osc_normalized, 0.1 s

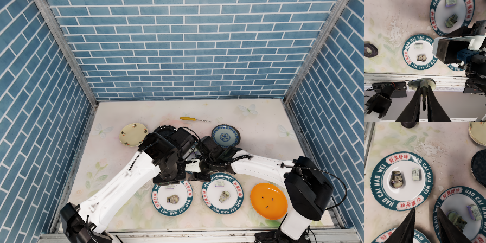R 271 16 82, 11 57 -81, 99 -8 8, 39. L 199 93 216, 7 -6 -100, 0 -100 6, 12. Camera -78 74 899, 61 -5 -79, -10 -99 -1

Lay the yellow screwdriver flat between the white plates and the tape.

[0.168, -0.029, 0.024, -0.008, -0.049, -0.024, 0.18, 0.001, -0.008, -0.159, 0.016, 0.018, 0.007, 1.00]
